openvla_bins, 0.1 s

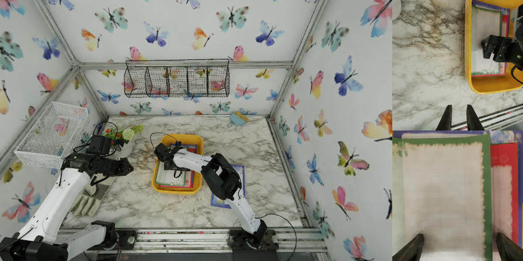R -91 188 964, 7 26 96, 100 3 -8, 93. L -291 167 765, 31 29 91, 95 -15 -28, 20. Camera 901, -1 -63 -77

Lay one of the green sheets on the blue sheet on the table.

127 128 128 128 124 130 255 128 128 128 128 128 128 59
